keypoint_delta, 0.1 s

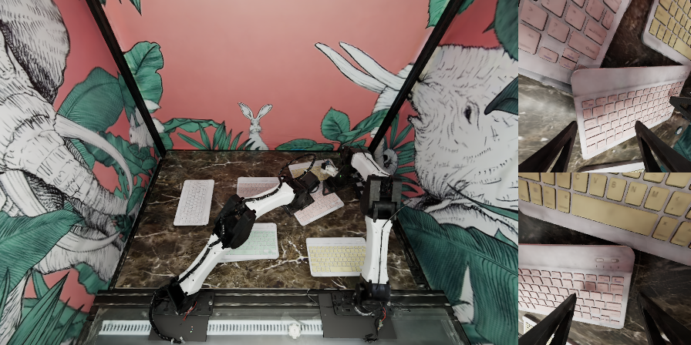R 351 841 591, -24 97 -2, 86 23 45, 80. L 185 824 497, 23 93 29, 83 -34 44, 78. Camera 869, 1 77 64, 100 -1 0

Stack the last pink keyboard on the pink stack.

R495505496501501500502501499 L501503503495504498502499501
